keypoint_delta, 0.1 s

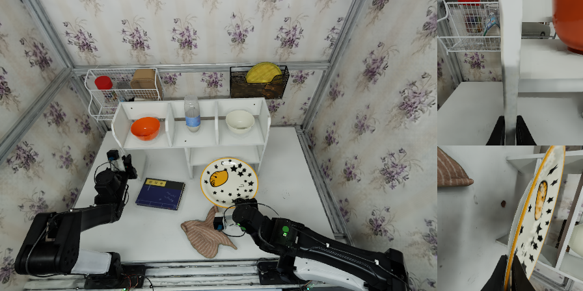R 70 697 341, -26 52 81, -17 -85 49, 4. L -382 687 536, -5 5 100, 100 0 5, 10. Camera 876, 0 75 66, 100 1 0

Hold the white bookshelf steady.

R500499503498496502500504497 L500500500490500500510500500
